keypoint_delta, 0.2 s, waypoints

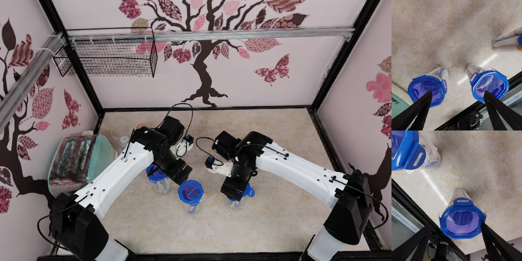R 118 718 347, -4 100 5, 47 -3 88, 86. L -88 693 394, 16 97 19, 77 -1 -64, 91. Camera 882, -2 77 64, 100 2 0

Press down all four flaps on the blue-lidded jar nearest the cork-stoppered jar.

R503485508493496501485502495 L500500500503500497497500503
